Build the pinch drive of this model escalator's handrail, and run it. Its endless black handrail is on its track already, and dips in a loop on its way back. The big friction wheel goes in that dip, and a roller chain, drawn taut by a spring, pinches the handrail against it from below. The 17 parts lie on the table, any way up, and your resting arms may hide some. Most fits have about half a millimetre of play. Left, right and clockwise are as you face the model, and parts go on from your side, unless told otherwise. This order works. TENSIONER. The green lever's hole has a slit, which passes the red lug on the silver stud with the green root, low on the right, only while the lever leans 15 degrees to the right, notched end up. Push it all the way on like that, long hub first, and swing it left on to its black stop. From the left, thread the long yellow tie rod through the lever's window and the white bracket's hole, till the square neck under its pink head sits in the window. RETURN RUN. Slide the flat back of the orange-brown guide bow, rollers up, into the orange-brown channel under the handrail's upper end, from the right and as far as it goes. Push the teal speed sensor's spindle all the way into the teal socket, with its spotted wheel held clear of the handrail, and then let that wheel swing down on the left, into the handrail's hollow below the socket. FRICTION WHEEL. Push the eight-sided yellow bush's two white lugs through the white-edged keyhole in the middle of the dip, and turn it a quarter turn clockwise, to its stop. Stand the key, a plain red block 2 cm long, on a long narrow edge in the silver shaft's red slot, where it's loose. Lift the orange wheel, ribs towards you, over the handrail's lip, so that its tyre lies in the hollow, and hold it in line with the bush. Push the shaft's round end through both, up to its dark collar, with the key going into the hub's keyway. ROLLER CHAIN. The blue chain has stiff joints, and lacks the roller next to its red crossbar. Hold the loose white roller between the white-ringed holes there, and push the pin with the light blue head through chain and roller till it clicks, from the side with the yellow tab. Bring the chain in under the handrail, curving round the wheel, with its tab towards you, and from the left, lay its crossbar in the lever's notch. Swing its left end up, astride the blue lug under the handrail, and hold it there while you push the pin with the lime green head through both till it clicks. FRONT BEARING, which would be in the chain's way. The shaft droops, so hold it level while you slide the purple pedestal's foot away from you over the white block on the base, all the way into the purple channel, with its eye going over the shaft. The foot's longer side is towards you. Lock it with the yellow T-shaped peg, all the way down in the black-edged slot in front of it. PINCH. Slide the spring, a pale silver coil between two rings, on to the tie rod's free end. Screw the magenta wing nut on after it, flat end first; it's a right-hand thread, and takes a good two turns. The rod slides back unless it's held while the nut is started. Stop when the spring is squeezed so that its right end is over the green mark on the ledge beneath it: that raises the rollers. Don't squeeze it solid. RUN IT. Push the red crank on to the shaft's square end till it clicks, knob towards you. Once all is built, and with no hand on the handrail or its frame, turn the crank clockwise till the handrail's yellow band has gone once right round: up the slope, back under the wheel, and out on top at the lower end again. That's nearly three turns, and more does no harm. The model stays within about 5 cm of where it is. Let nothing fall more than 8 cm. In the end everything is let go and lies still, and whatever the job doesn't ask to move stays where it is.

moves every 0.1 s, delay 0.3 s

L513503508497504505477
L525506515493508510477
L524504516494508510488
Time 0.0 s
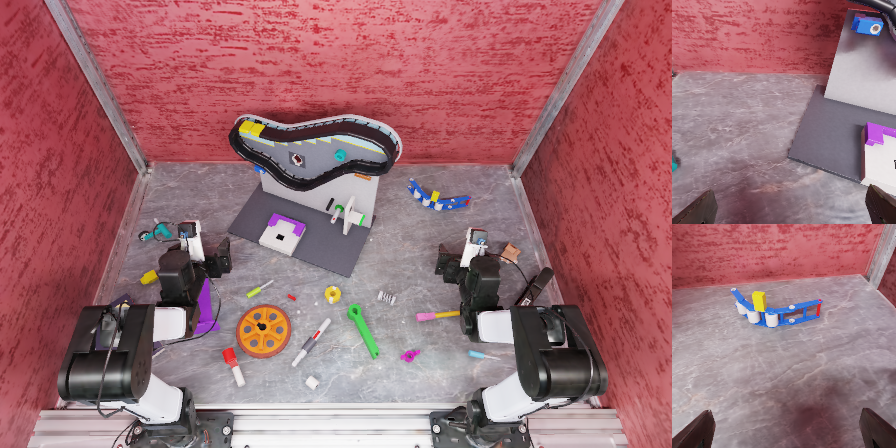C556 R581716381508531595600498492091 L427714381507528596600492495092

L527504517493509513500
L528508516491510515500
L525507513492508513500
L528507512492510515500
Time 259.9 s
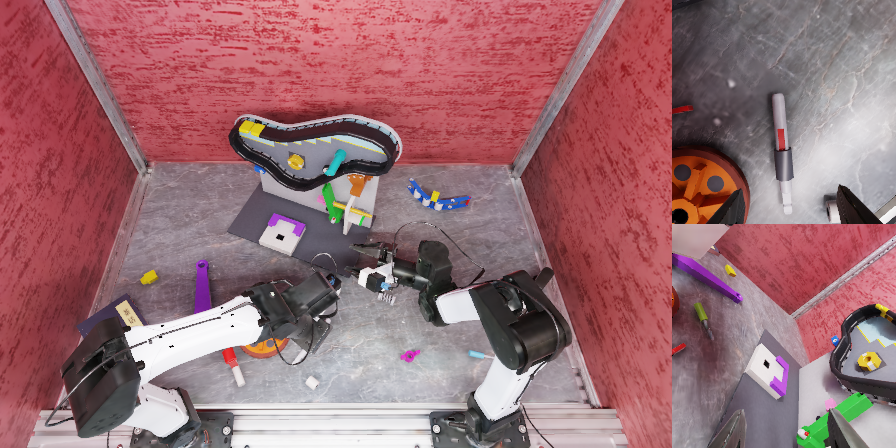C556 R511703363405507531514421560051 L492717326526593525577496436058

L489519495498498505500
L492517497498498504500
L493516499499499503500
L493515500499499503500
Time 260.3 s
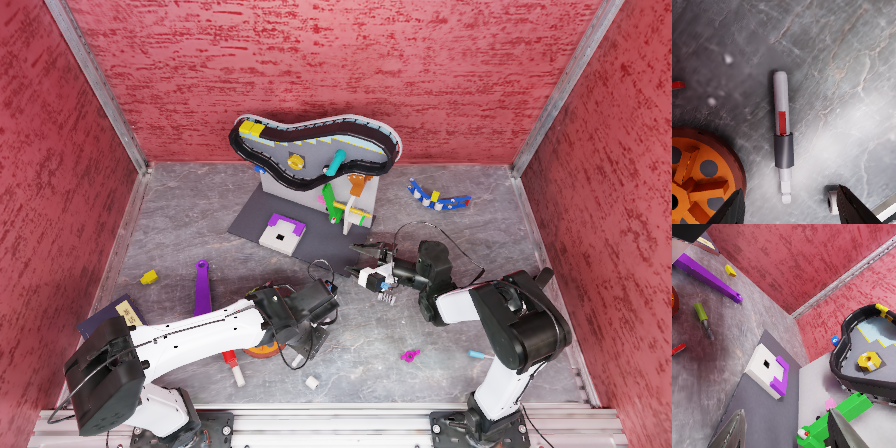C556 R511703363405507531514421560051 L490721324522595523579497439058

L493515499499499503500
L493512497499499503500
L492510497499499503500
L492508497499499503500
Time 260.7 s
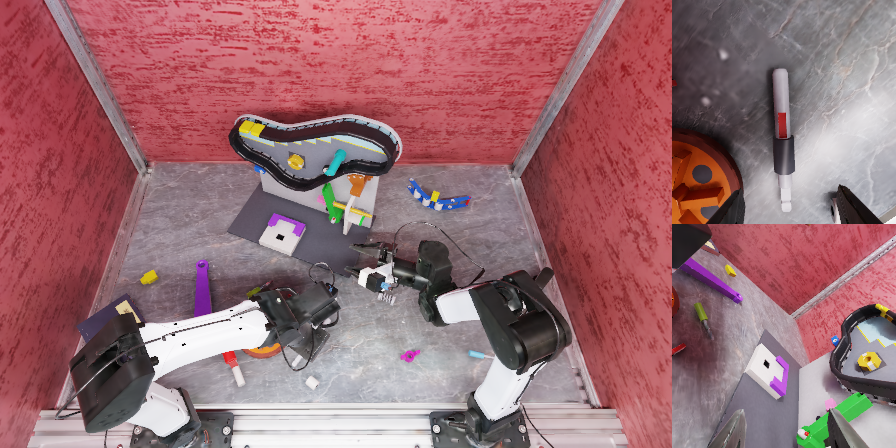C556 R511703363405507531514421560051 L490724324521595522579497439058

L491507496499499503500
L491507496499499503500
L491508496499499504500
L492506497499499503500
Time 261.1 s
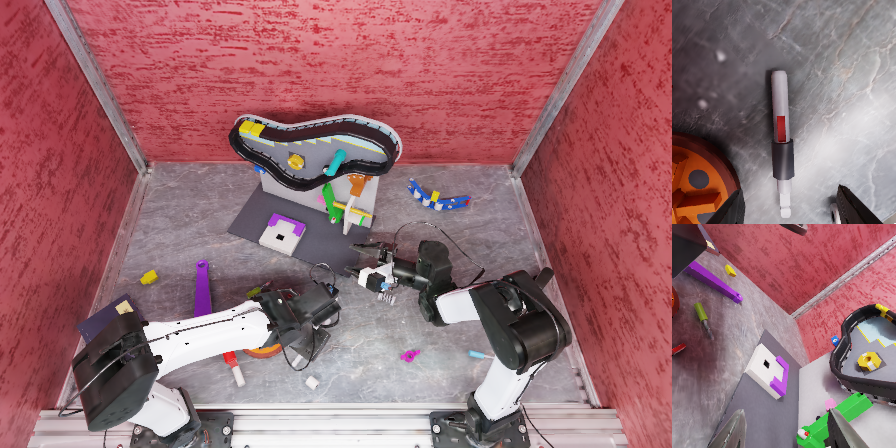C556 R511703363405507531514421560051 L490725324521595522579497439058

L495503498
L496502499
L497501499
L498500499
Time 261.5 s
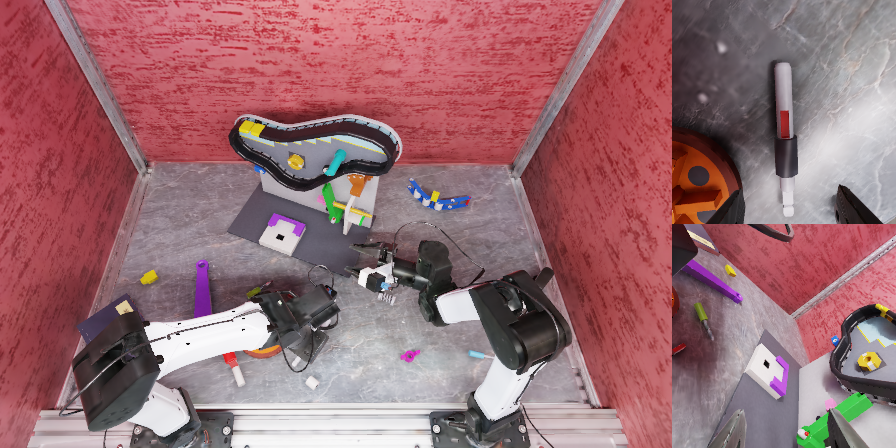C556 R511703363405507531514421560051 L489726324520596522580498440058

hold
hold
hold
hold
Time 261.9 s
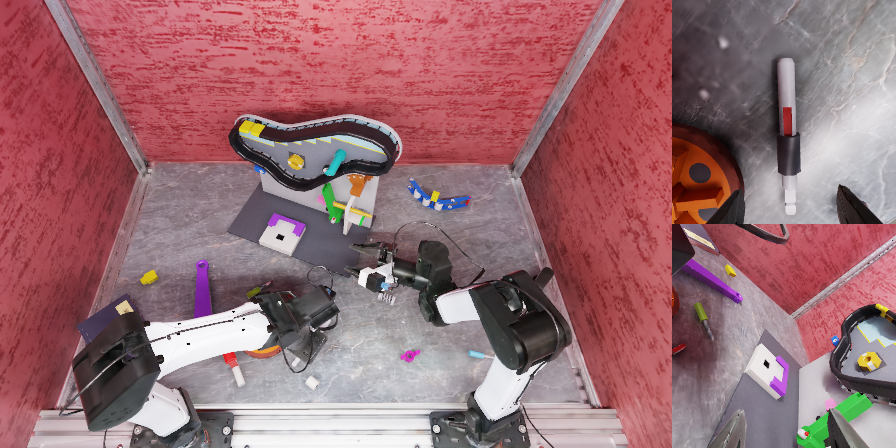C556 R511703363405507531514421560051 L488727324518596522580498440058

hold
L501502501
L501505501
L502510502
L503513503
L505516505
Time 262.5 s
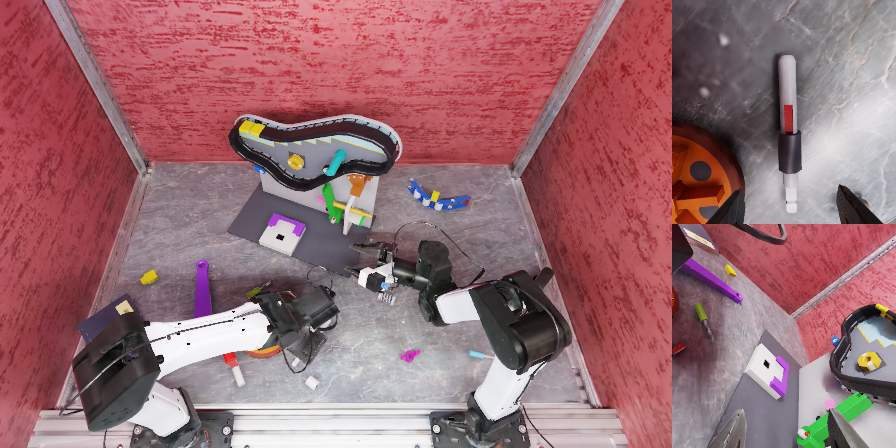C556 R511703363405507531514421560051 L488727323518596521580499440058

L506517506
L507517508
L507515508
L508512508502500497500
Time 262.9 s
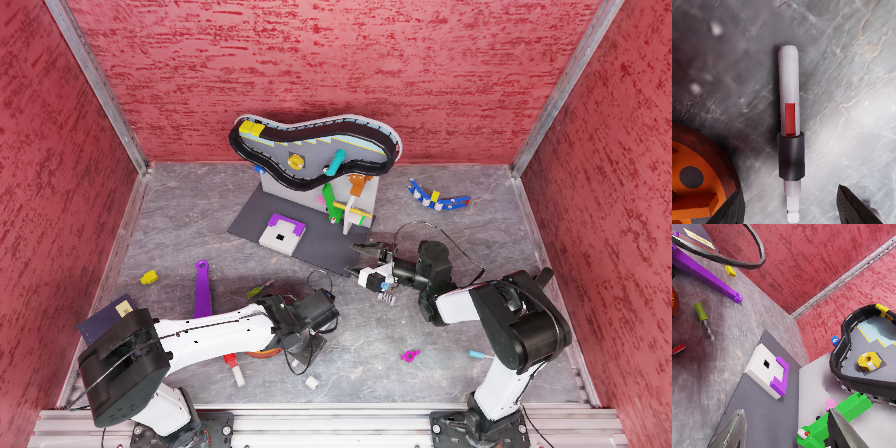C556 R511703363405507531514421560051 L488731323516597520580499440058

L507507507502500497500
L506506506
L505507506
L504509506
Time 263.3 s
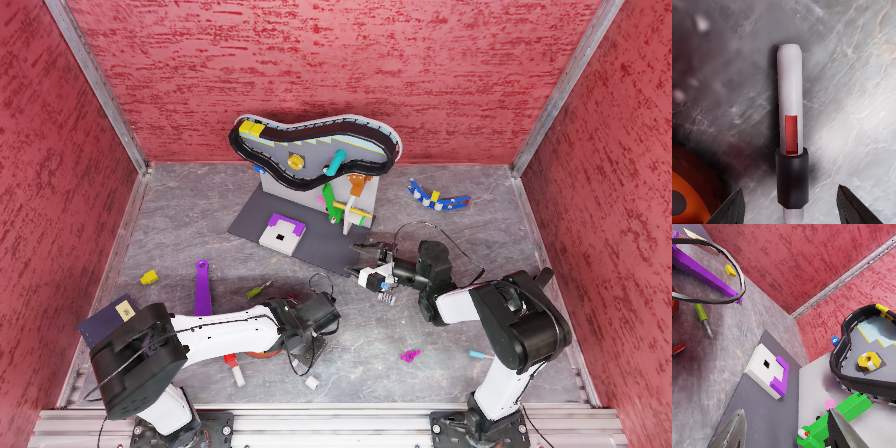C556 R511703363405507531514421560051 L488736324516597520580499440058

L504510506
L504508505
L504505505
L503502504
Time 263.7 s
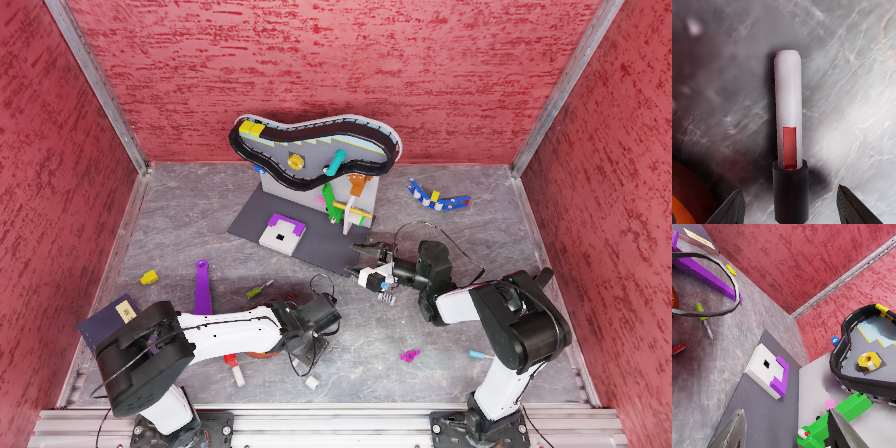C556 R511703363405507531514421560051 L489738325517596521580499440058

L503501504
L502501503
L502501503
L501501502
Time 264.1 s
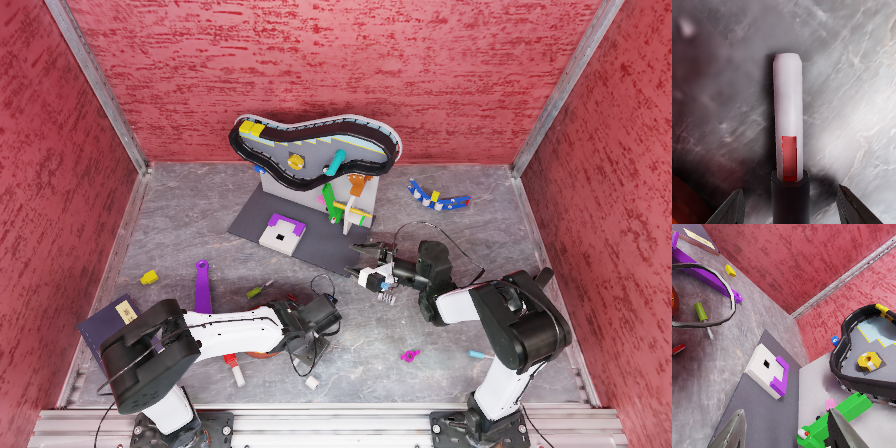C556 R511703363405507531514421560051 L490740325517596521580499441058

hold
hold
L500500500500501500460
L500500500500501501460
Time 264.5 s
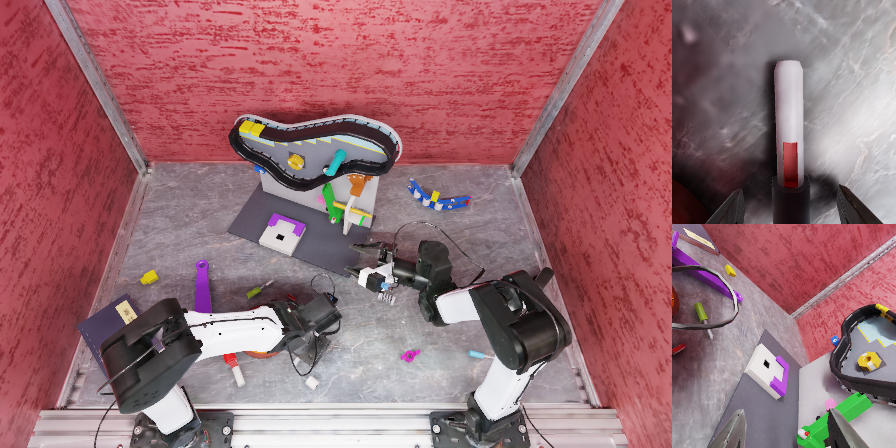C556 R511703363405507531514421560051 L490740326518596522581498441058

L500500500500501501461
L500500500500500500480
L500500500500500500481
L500500500500500500482
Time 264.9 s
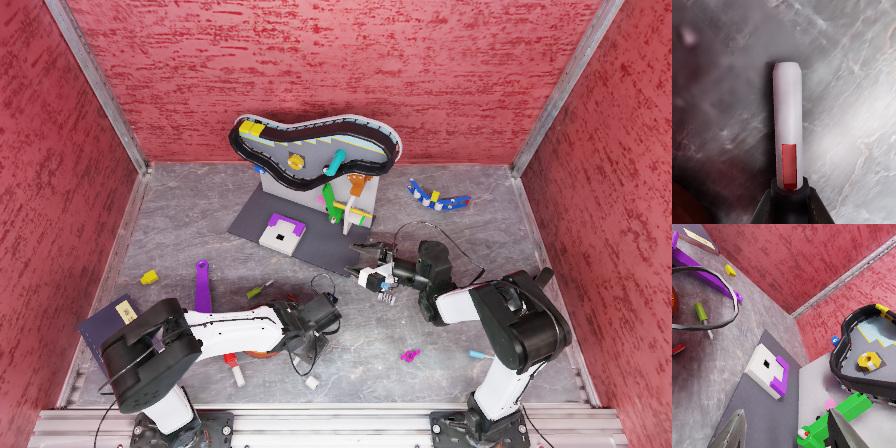C556 R511703363405507531514421560051 L490740326518596522580498440020

L500500500500500500482
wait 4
L501485501
L503470501
L503471502
L504460504
L500454503501499498490
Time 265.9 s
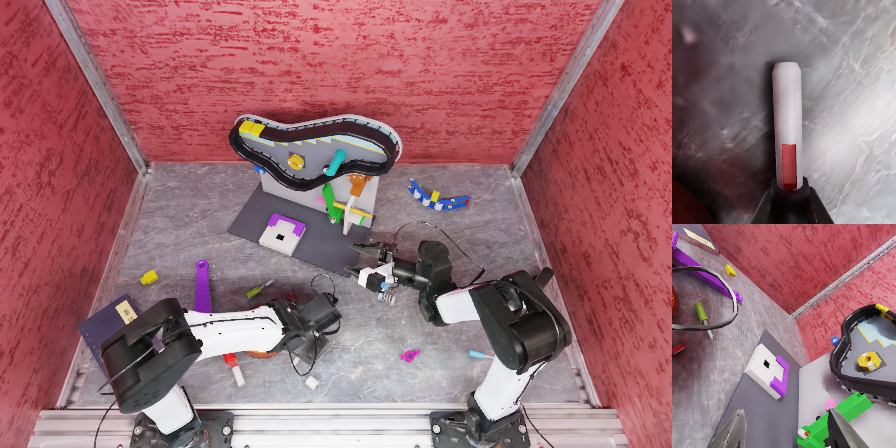C556 R511703363405507531514421560051 L490739326517596521580499440019

L498448504500498498490
L496451516500493494490
L492460525498490493490
L490469528497488492490
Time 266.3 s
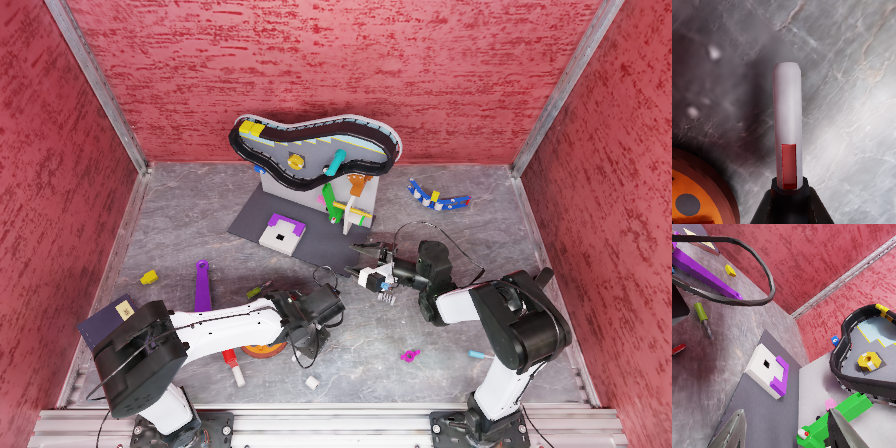C556 R511703363405507531514421560051 L491730327517596521580499441019

R493500500505502497490 L493472530497488491490
R486500501509504494490 L496473531498489489490
R481500502512506492495 L497475534498489489490
R479498502514507492500 L498478536498489489490
